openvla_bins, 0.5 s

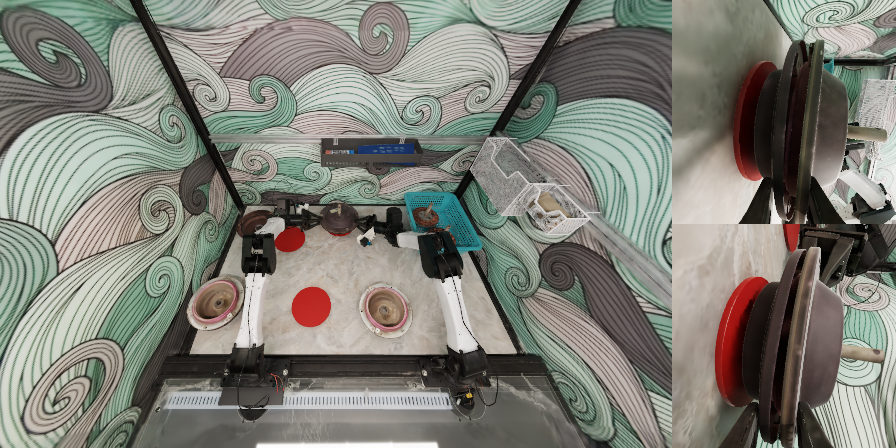R 103 -2 974, -87 -17 47, -23 -70 -68, 25. L -80 -18 984, 95 -1 33, 24 -66 -71, 25. Camera 795, 0 -65 -76

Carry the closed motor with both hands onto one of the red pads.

127 128 127 128 129 127 129 129 127 128 129 129 127 131
